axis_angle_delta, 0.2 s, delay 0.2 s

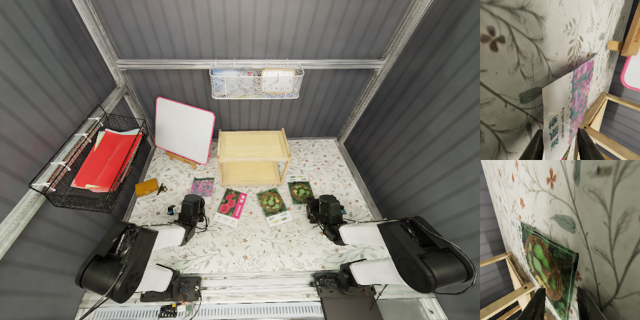R 309 -264 22, 76 4 -65, -65 -3 -76, 29. L 323 243 36, 78 -1 -63, 63 0 78, 32. Camera -50 59 795, 63 -1 -78, -2 -100 -1

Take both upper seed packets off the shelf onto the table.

right position: -4.6 -0.3 5.1; rotation: -0.15 -0.98 0.13 0.5; gripper: 2.9
left position: -5.7 0.2 4.0; rotation: 0.45 0.88 0.16 1.5; gripper: 3.2
